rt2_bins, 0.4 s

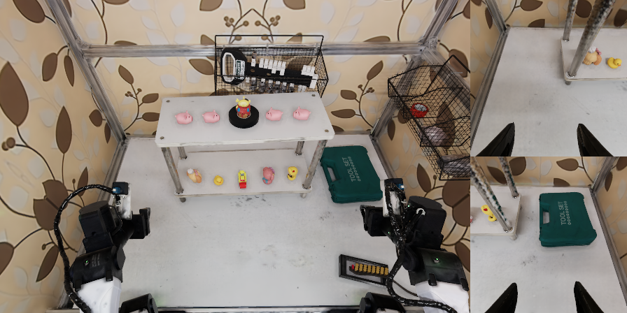R 242 -322 220, 82 0 -57, 0 -100 0, 56. L 245 336 217, 81 0 -59, 0 -100 0, 62. Camera -117 51 882, 64 1 -77, -1 -100 -2

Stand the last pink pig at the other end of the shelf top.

1 128 128 128 128 128 128 99 128 128 128 128 128 128 84
